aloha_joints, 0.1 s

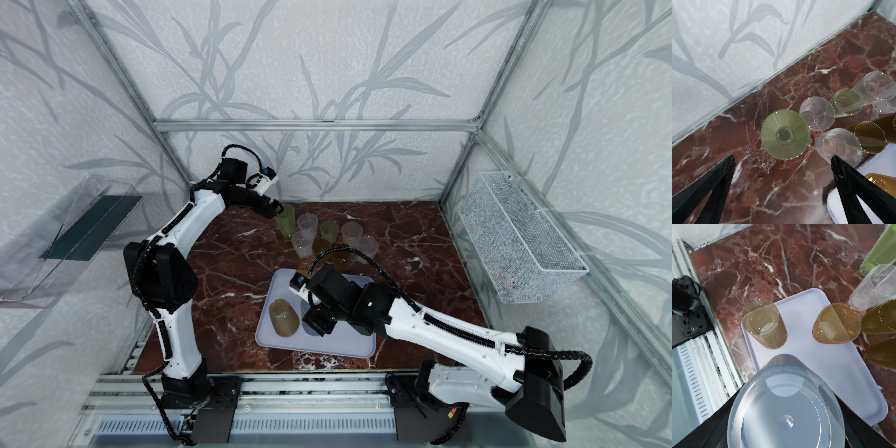R joints 60 75 59 -37 -1 0, 171 -2 184, 27 53 -80, 88 -48 -3, 69. L joints -8 121 114 -45 19 23, 535 169 208, 52 -41 -75, -62 -79 0, 95. Camera -48 -59 799, 64 0 -77, 0 -100 0
[-0.144, 2.104, 1.998, -0.787, 0.329, 0.402, 1.00, 1.051, 1.306, 1.028, -0.644, -0.024, -0.004, 0.73]

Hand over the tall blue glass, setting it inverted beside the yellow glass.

[-0.152, 2.162, 2.011, -0.831, 0.287, 0.443, 1.00, 1.073, 1.334, 1.042, -0.640, 0.003, -0.006, 0.55]
